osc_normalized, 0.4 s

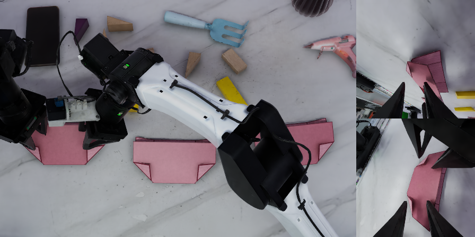R 286 166 63, -28 57 -77, 95 28 -13, 37. L 283 268 60, -20 -13 -97, 89 -43 -13, 37. Camera -3 -1 850, 38 -2 -92, -1 -100 2

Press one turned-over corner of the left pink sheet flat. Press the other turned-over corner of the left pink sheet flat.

[0.031, -0.003, -0.245, 0.031, -0.113, -0.006, 0.25, 0.030, 0.005, -0.242, -0.047, -0.104, -0.008, 0.25]
